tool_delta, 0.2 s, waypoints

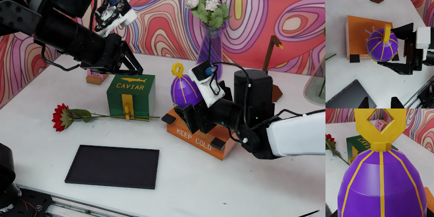R 68 411 525, -59 29 75, 75 -16 65, 80. L -61 299 486, 70 65 29, 65 -41 -64, 21. Camera 566, 0 64 77, 100 0 0

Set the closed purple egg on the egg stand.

R502528498495508502460 L497497503502499500501
